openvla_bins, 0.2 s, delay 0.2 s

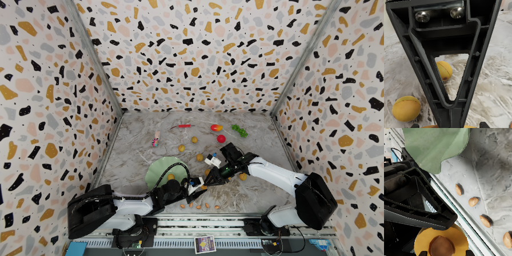R 73 261 758, -77 58 26, 54 38 76, 28. L 49 275 764, 87 -11 47, 38 77 -51, 45. Camera 876, 1 -65 -76

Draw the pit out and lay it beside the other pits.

125 130 129 128 128 128 79 129 125 125 128 128 128 120
